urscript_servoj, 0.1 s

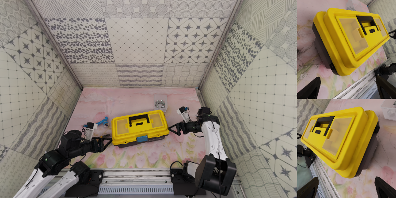R joints -16 70 55 -70 -54 -40, 227 -229 192, 28 77 -58, 53 -63 -58, 92. L joints -31 24 37 -49 14 -34, 145 170 201, 53 -63 -57, -28 -77 58, 91. Camera -120 -70 884, 63 -1 -77, -1 -100 0
servoj([-0.2753, 1.2228, 0.9665, -1.2297, -0.9382, -0.6923]) # right
rq_move(0) # right
servoj([-0.5475, 0.4265, 0.6444, -0.8503, 0.2365, -0.5871]) # left
rq_move(3) # left

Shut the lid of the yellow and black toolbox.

servoj([-0.2746, 1.2283, 0.9678, -1.2351, -0.9284, -0.6969]) # right
rq_move(2) # right
servoj([-0.5336, 0.4280, 0.6419, -0.8567, 0.2577, -0.5814]) # left
rq_move(4) # left
